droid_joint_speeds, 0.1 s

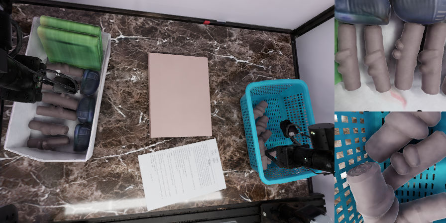R joints 19 79 56 -59 -6 12, 233 -313 97, 8 15 -99, 7 -99 -14, 51. L joints 3 121 117 -79 5 100, 432 413 139, 9 -8 -99, -99 11 -9, 41. Camera 289 202 702, 13 -22 -97, -2 -98 22

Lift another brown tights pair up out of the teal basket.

[0.04, 0.10, -0.10, 0.20, -0.02, -0.06, 0.47, 0.01, -0.02, 0.06, -0.15, 0.08, 0.02, 0.57]
